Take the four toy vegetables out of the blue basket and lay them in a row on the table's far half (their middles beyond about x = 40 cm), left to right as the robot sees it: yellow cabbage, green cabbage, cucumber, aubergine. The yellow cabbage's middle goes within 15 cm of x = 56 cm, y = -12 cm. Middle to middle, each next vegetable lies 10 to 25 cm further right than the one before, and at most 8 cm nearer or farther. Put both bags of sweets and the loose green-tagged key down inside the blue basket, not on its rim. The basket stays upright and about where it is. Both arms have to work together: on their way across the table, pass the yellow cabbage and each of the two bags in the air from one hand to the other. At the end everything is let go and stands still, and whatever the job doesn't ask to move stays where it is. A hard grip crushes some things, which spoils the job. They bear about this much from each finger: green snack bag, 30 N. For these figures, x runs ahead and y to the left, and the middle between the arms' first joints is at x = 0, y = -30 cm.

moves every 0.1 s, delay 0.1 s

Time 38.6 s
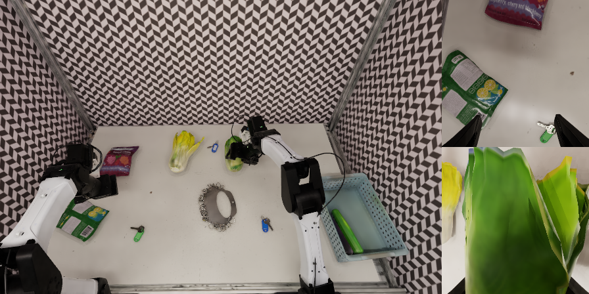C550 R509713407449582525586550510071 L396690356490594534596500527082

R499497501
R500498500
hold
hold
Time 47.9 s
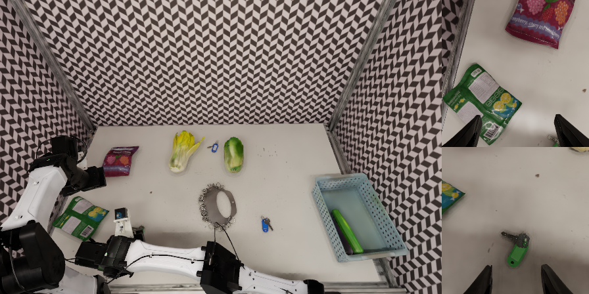C550 R422707328485573567598501521050 L385688362489593534595500532082

R501533509500502497500
R501530510500502497500
R501525510
R501522509
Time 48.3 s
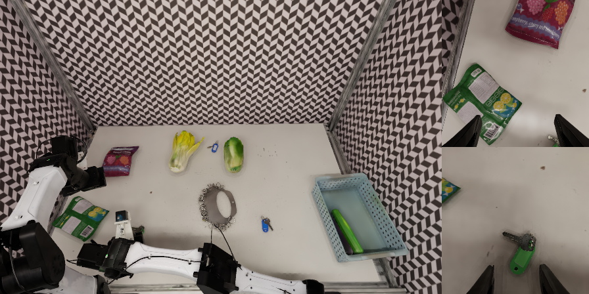C550 R422714328486573567598499521047 L385688362489593534595500532082

R501520507
R502520506
R503519506
R503517506
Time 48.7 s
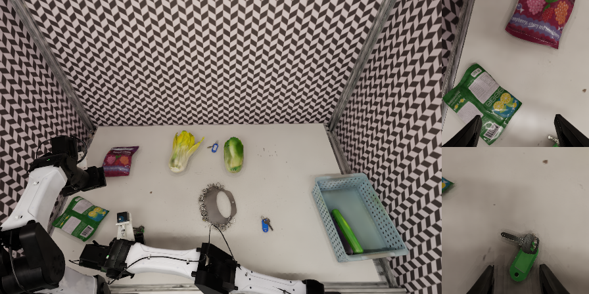C550 R422718329487573567598499520047 L385688362489593534595500532082

R501514506
R502512506
R502508506
R503508505
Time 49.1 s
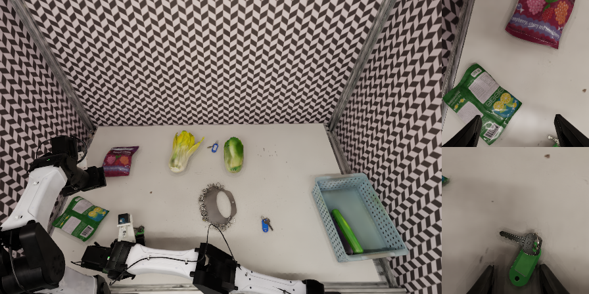C550 R421720329487572568598499520047 L385688362489593534595500532082

R504508504
R504508504
R504508505
R504508504
R504508503
R503508501
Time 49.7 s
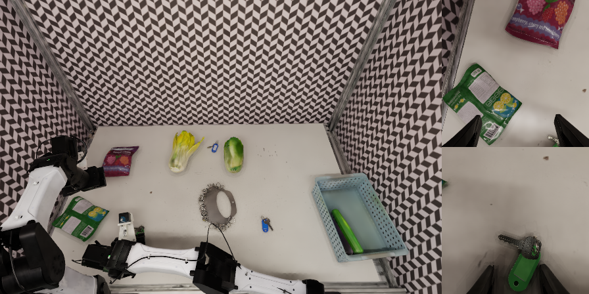C550 R421720330487572568598500519047 L385688362489593534595500532082

R502507499
R502507498
R502507498
R502507498
R502506498
R502506498
R502506498
R502506498
R502506498
R502506498
R502506499
R502506498
R502505499
R502505499
R502505499
R502505499
R502505499
R502505499
R502503500499501499465
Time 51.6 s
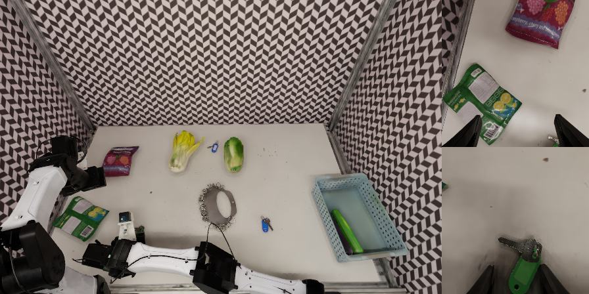C550 R421720331487572569598501519047 L385688362489593534595500532082

R502501501499501499465
R502501501500500499481
R503502501500500498490
R503502501500500499490
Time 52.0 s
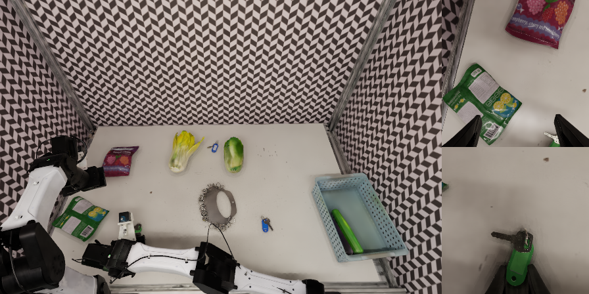C550 R421720331487572569598501519022 L385688362489593534595500532082

R503502501499500499490
R503502501
R503502501
R503502501
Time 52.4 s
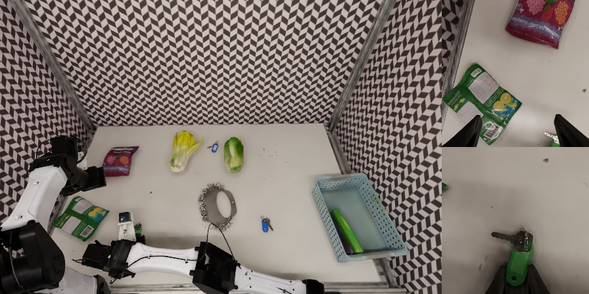C550 R421720331486571569598501518022 L385688362489593534595500532082

R503502501
R503502501
R503502501
R503502501
R503502501
R503502501
R502500501499500498514
R501498502499500498513
R501498505499500499509
R499499507
